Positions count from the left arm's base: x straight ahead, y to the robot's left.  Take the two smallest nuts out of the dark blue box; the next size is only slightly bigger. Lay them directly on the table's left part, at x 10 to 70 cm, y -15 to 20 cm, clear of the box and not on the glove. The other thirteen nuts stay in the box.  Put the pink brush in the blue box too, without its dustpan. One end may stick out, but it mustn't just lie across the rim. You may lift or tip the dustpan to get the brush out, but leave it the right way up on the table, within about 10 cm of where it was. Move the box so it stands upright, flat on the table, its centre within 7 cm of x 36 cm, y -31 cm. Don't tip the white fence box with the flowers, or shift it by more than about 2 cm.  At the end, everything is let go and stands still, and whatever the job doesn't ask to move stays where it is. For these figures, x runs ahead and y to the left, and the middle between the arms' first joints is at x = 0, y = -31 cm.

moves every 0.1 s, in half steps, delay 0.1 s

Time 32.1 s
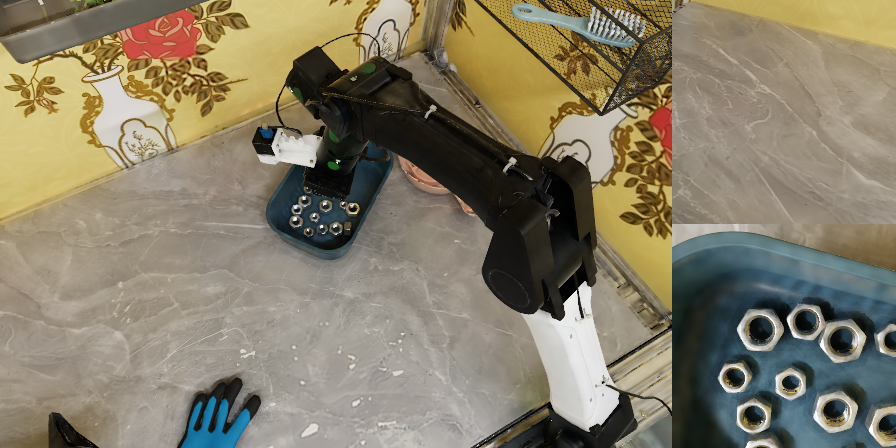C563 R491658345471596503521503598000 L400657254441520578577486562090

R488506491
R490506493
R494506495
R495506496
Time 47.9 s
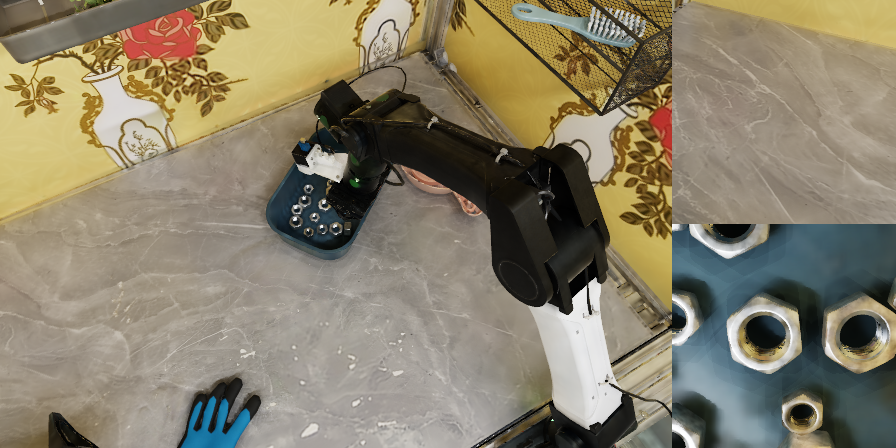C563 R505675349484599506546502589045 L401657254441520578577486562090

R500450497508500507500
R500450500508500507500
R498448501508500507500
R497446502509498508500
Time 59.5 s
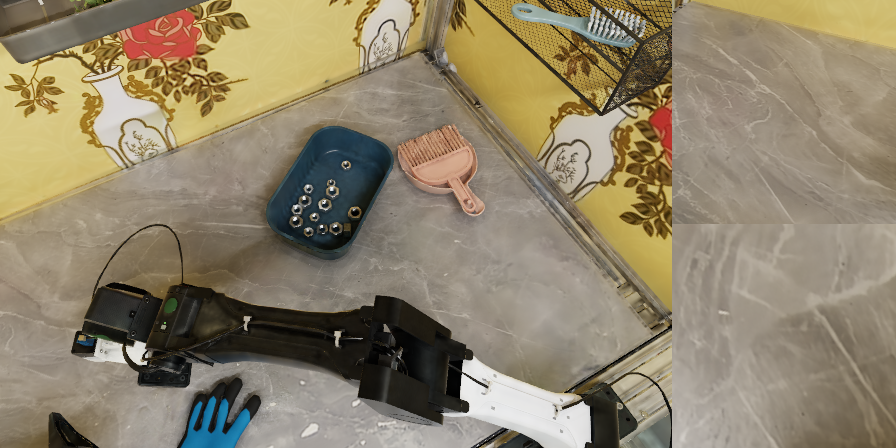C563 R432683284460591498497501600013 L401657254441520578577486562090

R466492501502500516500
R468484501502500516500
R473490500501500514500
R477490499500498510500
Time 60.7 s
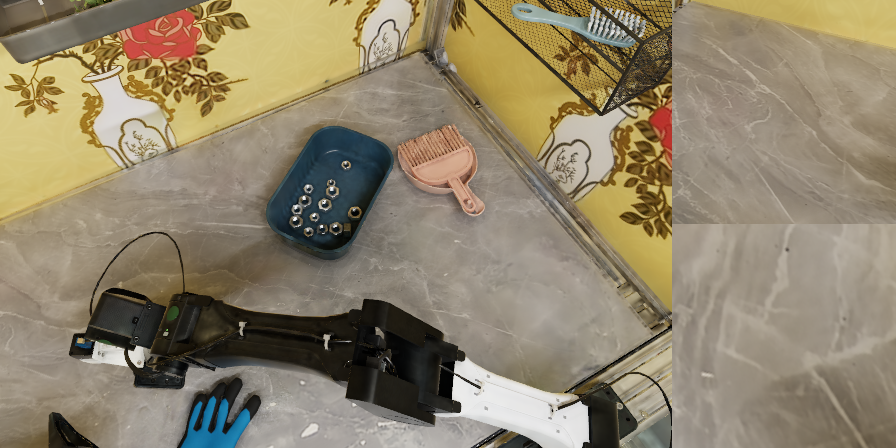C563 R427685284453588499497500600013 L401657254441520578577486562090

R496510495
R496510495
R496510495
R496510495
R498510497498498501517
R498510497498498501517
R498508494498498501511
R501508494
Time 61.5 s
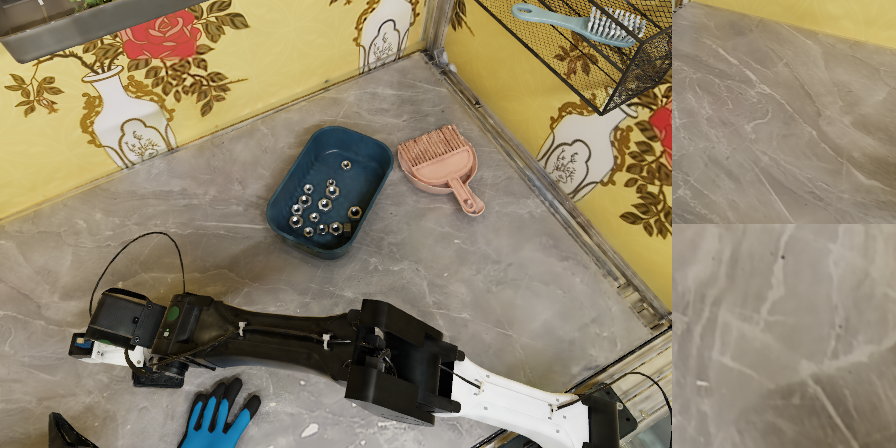C563 R426685284452588499497499600029 L401657254441520578577486562090

R502508493
R502508493
R508482494
R512454493
R523410498498500497500
R534366502498504497500
R552338523497516500500
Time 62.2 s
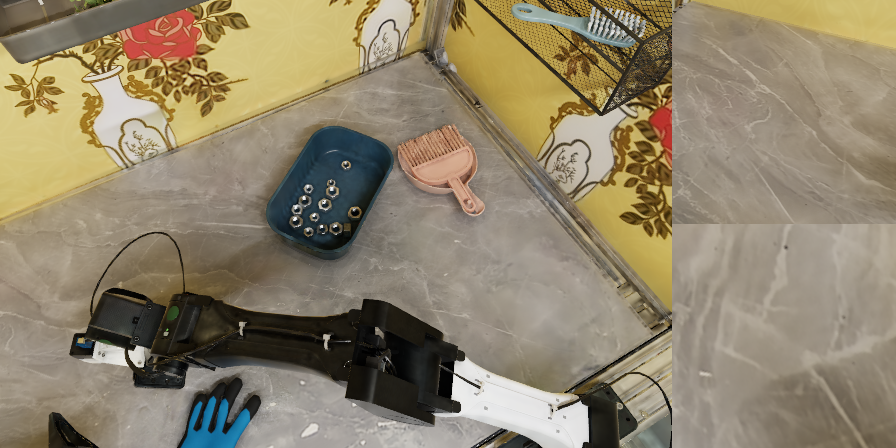C563 R430685284458591498498501600029 L401657254441520578577486562090

R532342526499516508500
R512362523501512514500
R523372541501520514500
R542400556499530508500
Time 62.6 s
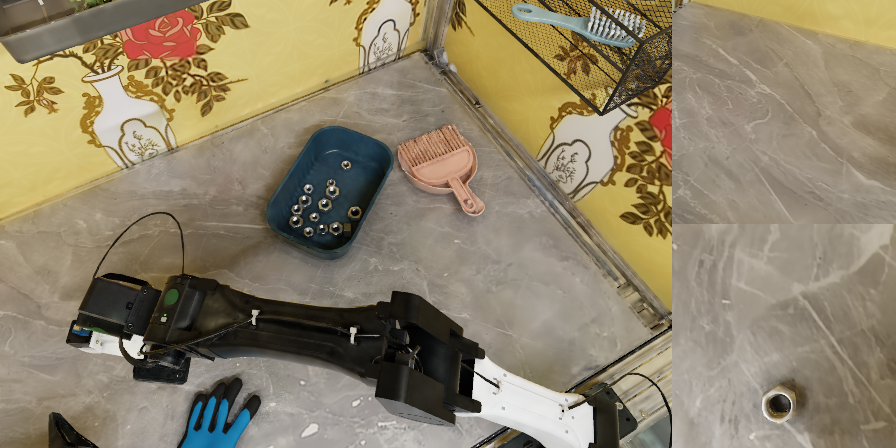C563 R434673285459591499503503600029 L401657254441520578577486562090

R558402571499540508500
R544400567501536512500
R538406569504538515500
R538418569504540515500
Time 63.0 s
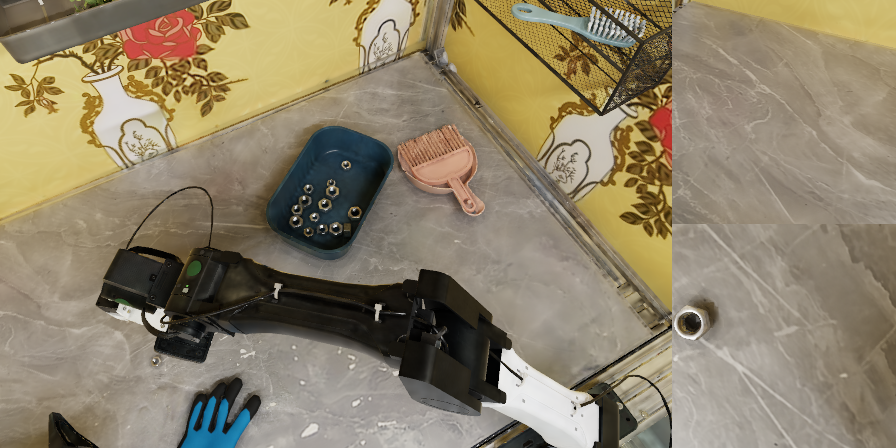C563 R445669295463593505522504598029 L401657254441520578577486562090

R535428557502534513500
R533424561502536516500
R535420571503540518500
R531420565505536516500
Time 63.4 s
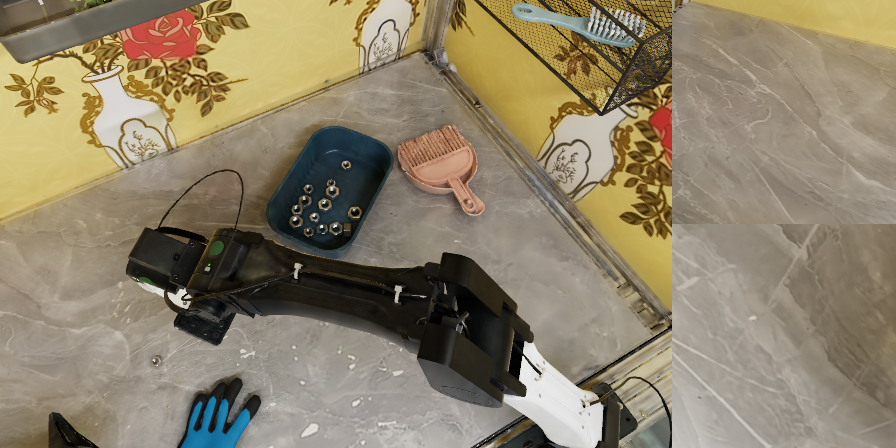C563 R453669301469595509538504592029 L401657254441520578577486562090

R532418571506538518505
R537420570506540515505
R535426561505536514500
R538424564505538514500
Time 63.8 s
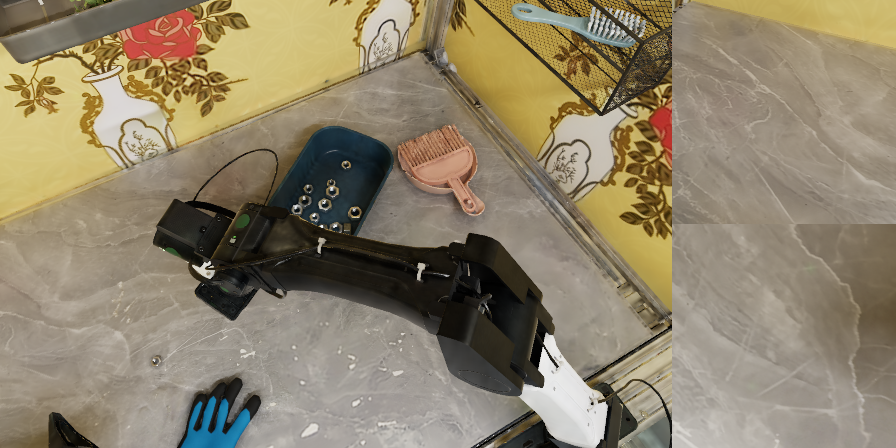C563 R460667310471595514555504584034 L401657254441520578577486562090

R548428569506540511500
R544430559506536511500
R549430563504538509500
R552430566504540509500
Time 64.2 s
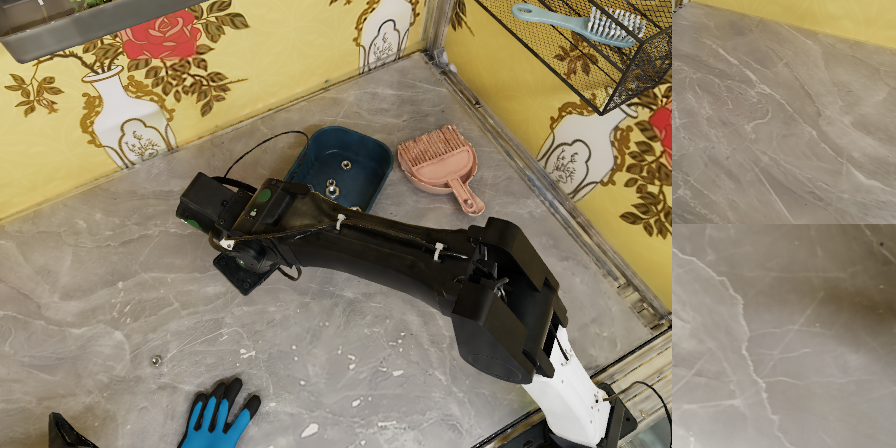C563 R467666319475595519569504572034 L401657254441520578577486562090

R545432557504534509500
R551430562506538508500
R556430565506540508500
R546428555507534510500
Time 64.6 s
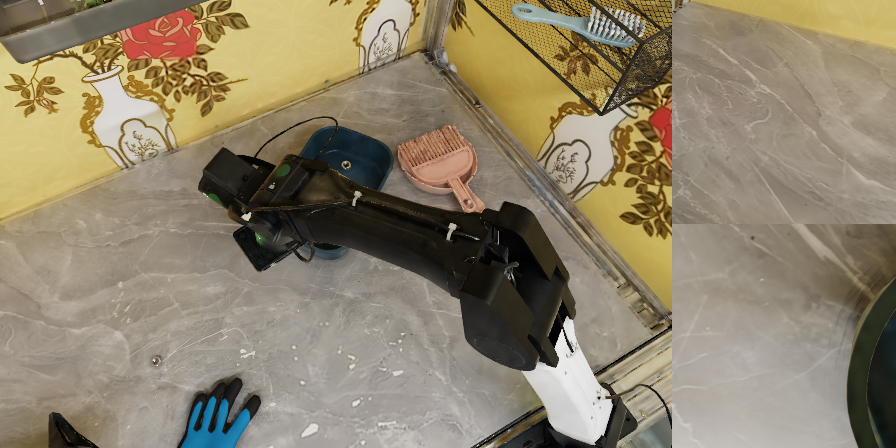C563 R475667327482596520581503558034 L401657254441520578577486562090

R549426563509536508500
R552424566509540508500
R544424559509534508500
R546424565509538508500
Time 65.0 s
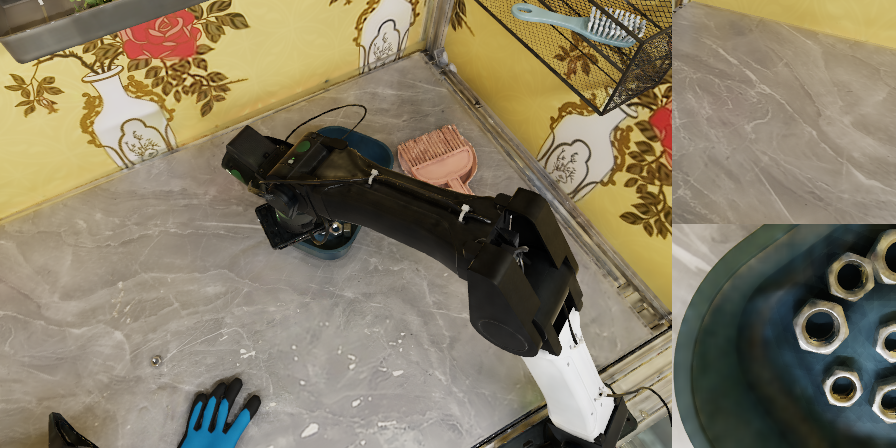C563 R484665335488597522590502543034 L401657254441520578577486562090

R554430569508540507500
R546438558508534507500
R554450562507538502505
R558460564504540499505
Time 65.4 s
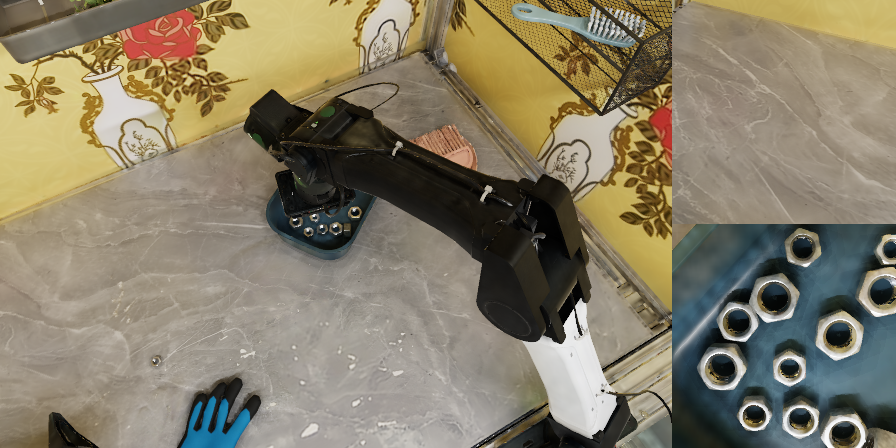C563 R492661343491597525597502526036 L401657254441520578577486562090

R546460555504534499500
R544472552503532500500
R544478549503530500500
R536480545504526499500
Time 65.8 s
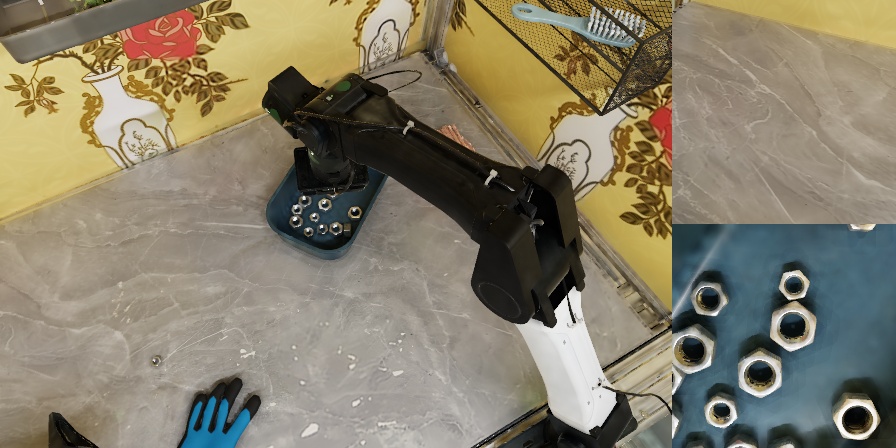C563 R498661351497597524600501510038 L401657254441520578577486562090

R524486542506518501500
R512490533506512501500
R506490528507508502500
R502488526508506504500
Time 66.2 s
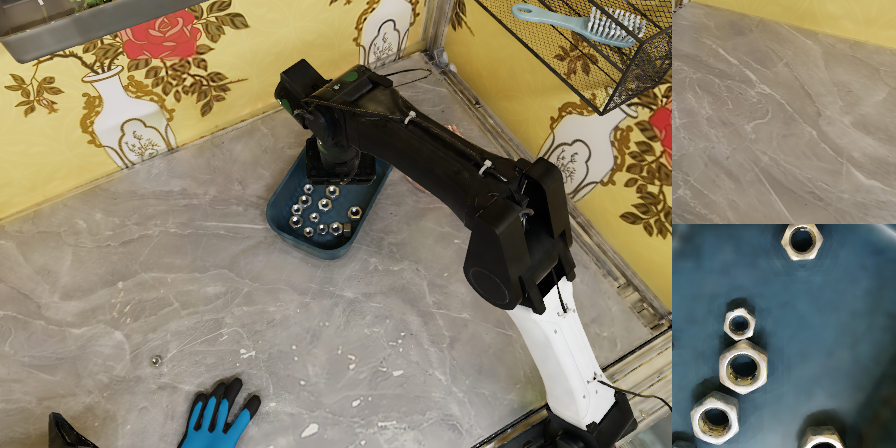C563 R501665355501597523600499502038 L401657254441520578577486562090

R499482526510506503500
R498476524511504504500
R496478525511504504500
R496478525511504504500
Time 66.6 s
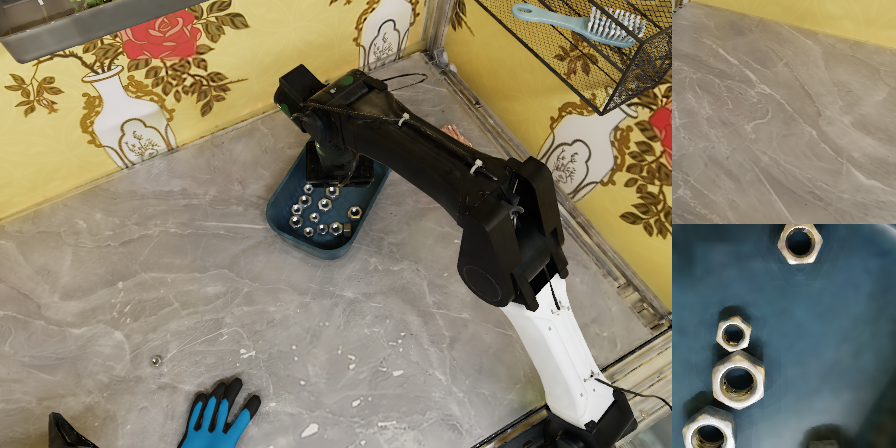C563 R501667355502598522600498501038 L401657254441520578577486562090

R495482526512502506500
R495482526510502507500
R496476525510502507500
R499476518508502504500
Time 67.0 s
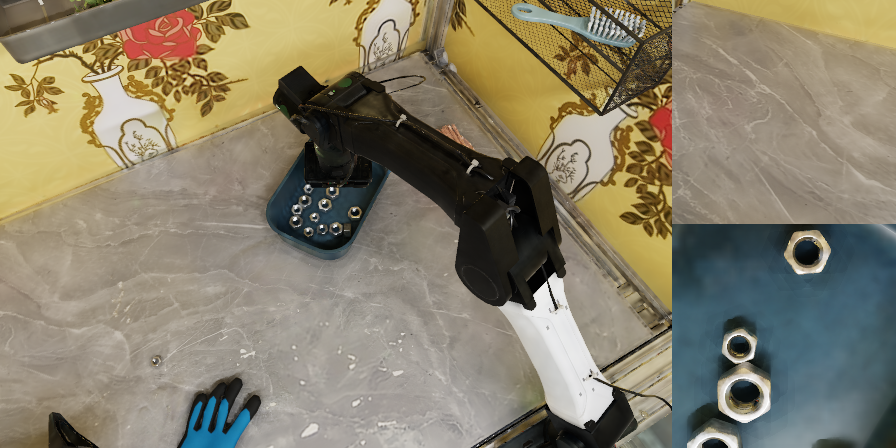C563 R500668356501597523600499501038 L401657254441520578577486562090

R500476517508502504500
R500474517508502504500
R500472517508502504500
R500470517508502504500
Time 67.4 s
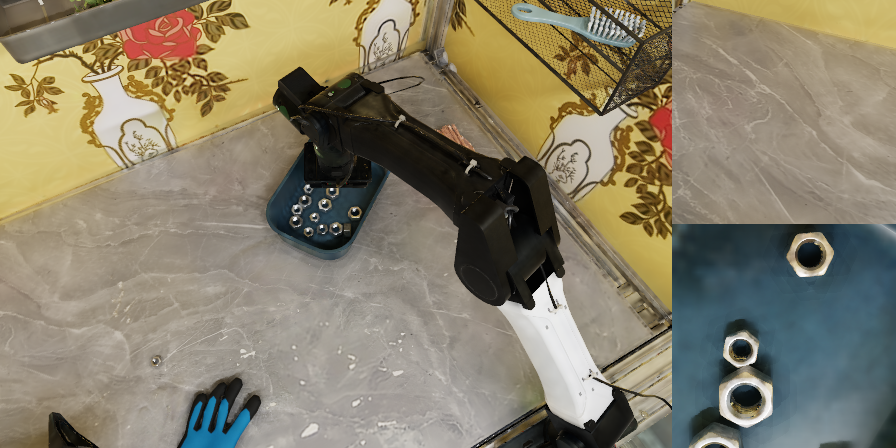C563 R500669356501597523600498501038 L401657254441520578577486562090

R500470517508502504500
R500470517508502504500
R500468517509502506500
R499468518509502506500
R500468517509502506500
R500468517509502506500
R500468517509502506500
R499468516508502504500
R499468516508502504500
R498470514508502504500
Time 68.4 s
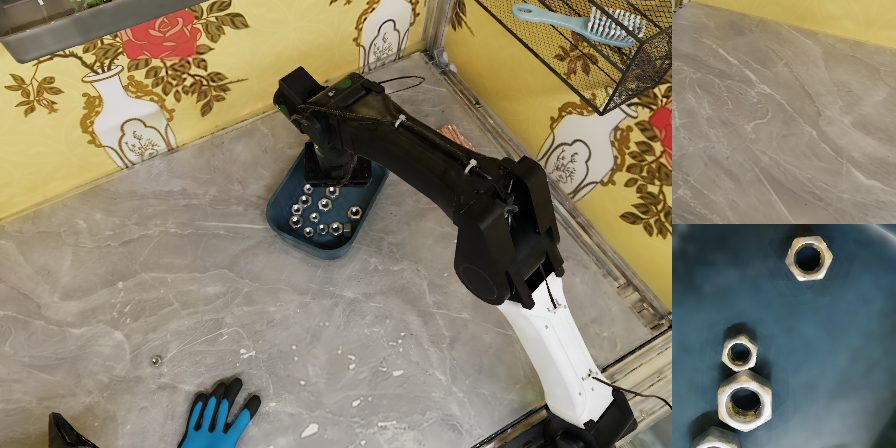C563 R500668357501597524600499501038 L401657254441520578577486562090

R502478509507502502500
R503482508
R503482508
R503482508
R502482506
R502482506
R502482506
R502482506
R502482506
R498506517
R490530527
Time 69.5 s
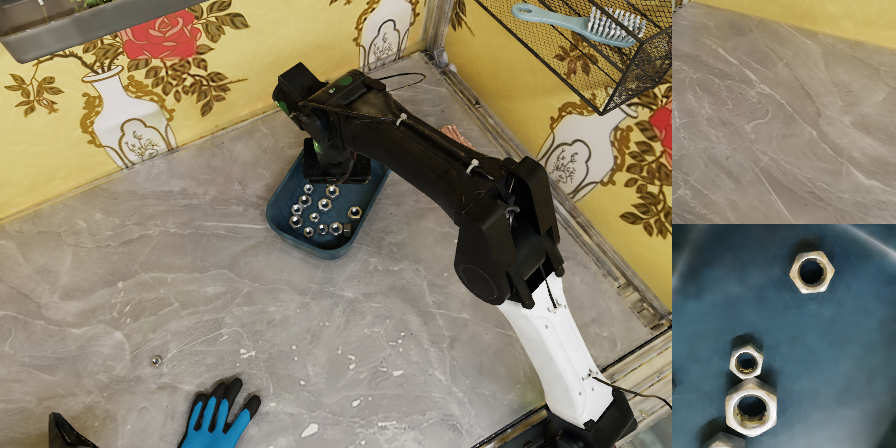C563 R499667358500597525600500500038 L401657254441520578577486562090

R486552535504504502500
R485566536
R485556534
R487538530504504502500
